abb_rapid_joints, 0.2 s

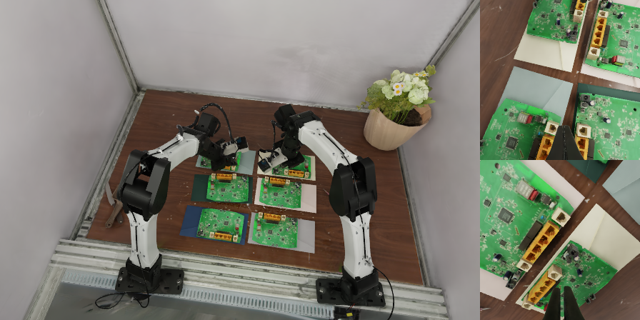R joints 25 127 113 -69 -2 -97, 401 -105 75, 2 7 -100, 84 53 5, 5. L joints -19 115 82 -34 34 54, 399 74 73, 12 -63 -77, -98 -18 -1, 2. Camera -149 36 959, 54 2 -84, 5 -100 2
T_ROB_R: MoveAbsJ [24.9,127.3,112.7,-69.1,-2.3,-96.5], vmax, fine, tool0;
T_ROB_R: g_MoveTo 4.6;
T_ROB_L: MoveAbsJ [-19.1,114.8,81.8,-34.5,33.6,54.4], vmax, fine, tool0;
T_ROB_L: g_MoveTo 1.9;

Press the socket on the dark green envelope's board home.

T_ROB_R: MoveAbsJ [26.4,126.3,113.4,-69.3,-4.0,-90.3], vmax, fine, tool0;
T_ROB_R: g_MoveTo 3.7;
T_ROB_L: MoveAbsJ [-19.2,102.8,70.9,-33.0,23.8,59.1], vmax, fine, tool0;
T_ROB_L: g_MoveTo 2.2;
